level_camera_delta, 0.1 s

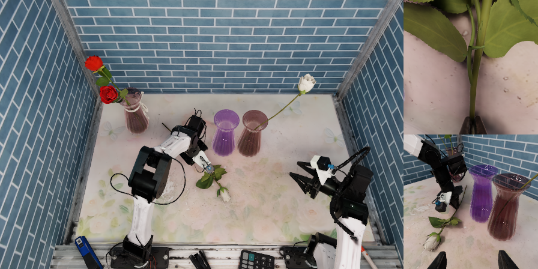R 319 908 451, -76 18 62, 63 1 78, 46. L -12 1137 621, 21 96 16, -75 27 -60, 3. Camera 1158, 0 84 54, 100 0 0

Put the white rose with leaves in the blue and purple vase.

R500500500500500500501 L499507501499499502497
